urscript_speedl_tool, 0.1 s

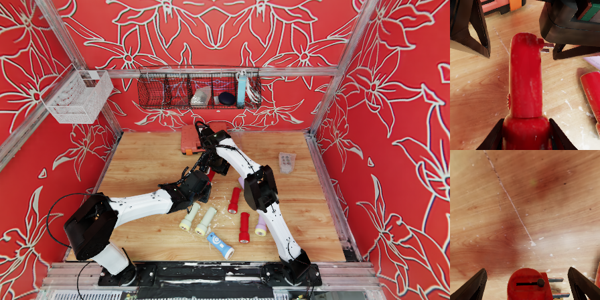R -68 792 535, -17 98 7, 93 18 -31, 91. L -100 790 447, 24 73 64, 94 1 -35, 45. Camera 882, -1 77 64, 100 1 0

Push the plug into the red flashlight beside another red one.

speedl(in_tool([0.000, -0.001, 0.005, 0.00, 0.00, 0.00]), a=5) # right
rq_move(8) # right
speedl(in_tool([0.000, 0.000, 0.000, 0.00, 0.00, 0.00]), a=5) # left
rq_move(178) # left
